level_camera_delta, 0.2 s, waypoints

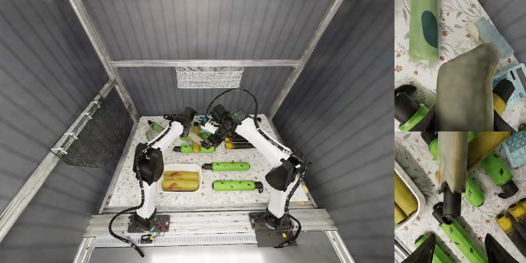R 83 585 410, -28 94 20, 62 1 78, 59. L -109 651 553, -21 80 56, 61 -34 72, 42. Camera 795, -1 77 63, 100 1 0

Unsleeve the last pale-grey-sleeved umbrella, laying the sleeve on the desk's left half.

R499498507502502500501 L505478508508498495458
